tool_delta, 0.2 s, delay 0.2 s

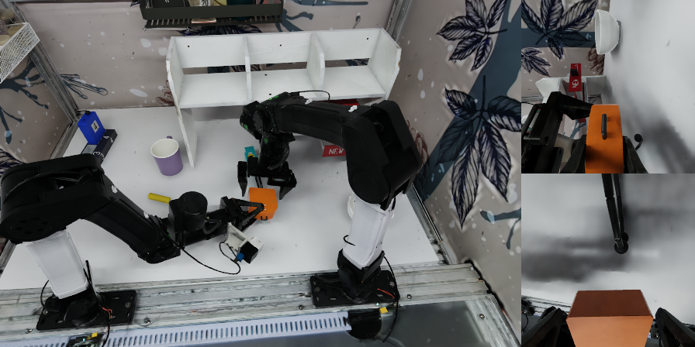R 0 606 455, -18 97 -18, 98 19 4, 91. L -12 611 404, 86 23 46, -19 97 -14, 28. Camera 712, 0 76 65, 100 1 0

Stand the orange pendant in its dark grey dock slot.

R504501483499500500501 L500497497501500499472
